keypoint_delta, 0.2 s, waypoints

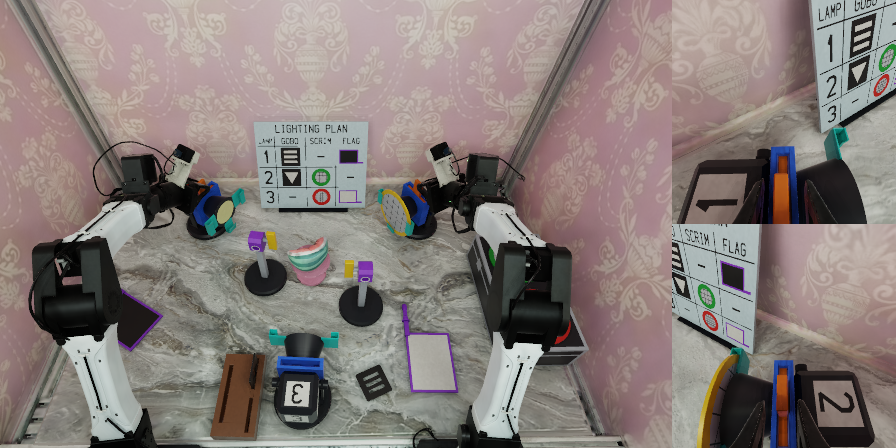R 224 700 693, -44 50 74, 86 2 50, 22. L -329 720 705, 41 51 76, 87 2 -49, 28. Camera 879, 1 77 63, 100 -1 0

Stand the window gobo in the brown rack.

R499499500498501498506502502 L500500500495497505503498499
